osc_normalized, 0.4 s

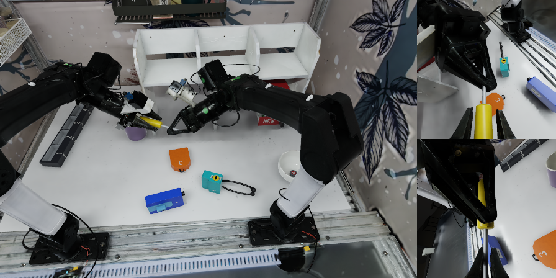R 227 0 228, -17 88 -45, 75 -19 -64, 5. L 246 47 242, -12 -81 -57, -88 36 -33, 25. Camera -227 -69 712, 65 -5 -76, -8 -100 -1

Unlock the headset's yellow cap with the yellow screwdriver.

[0.007, 0.002, 0.013, 0.008, -0.005, -0.005, 1.00, -0.001, 0.000, -0.003, 0.001, -0.004, 0.003, -0.01]
